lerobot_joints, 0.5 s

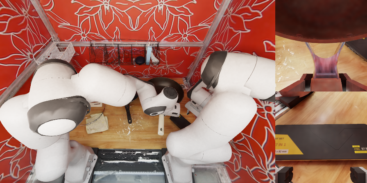R joints -5 10 -27 -156 19 142 -133, 264 -472 73, -23 30 -93, 79 62 0, 78. L joints -69 14 2 -127 10 145 -18, 235 -208 185, 13 -3 -99, -19 -98 0, 29. Camera -121 -51 876, 62 0 -78, 1 -100 0
{"right_j1.pos": -5.1, "right_j2.pos": 9.7, "right_j3.pos": -27.3, "right_j4.pos": -156.2, "right_j5.pos": 19.0, "right_j6.pos": 142.3, "right_j7.pos": -133.5, "right_grip.pos": 100, "left_j1.pos": -68.6, "left_j2.pos": 14.0, "left_j3.pos": 2.4, "left_j4.pos": -127.3, "left_j5.pos": 9.9, "left_j6.pos": 145.5, "left_j7.pos": -18.3, "left_grip.pos": 38}

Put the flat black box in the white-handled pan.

{"right_j1.pos": -5.7, "right_j2.pos": 10.7, "right_j3.pos": -26.7, "right_j4.pos": -155.5, "right_j5.pos": 19.3, "right_j6.pos": 142.3, "right_j7.pos": -134.1, "right_grip.pos": 100, "left_j1.pos": -69.4, "left_j2.pos": 31.5, "left_j3.pos": 2.4, "left_j4.pos": -118.6, "left_j5.pos": 16.9, "left_j6.pos": 153.5, "left_j7.pos": -33.3, "left_grip.pos": 0}
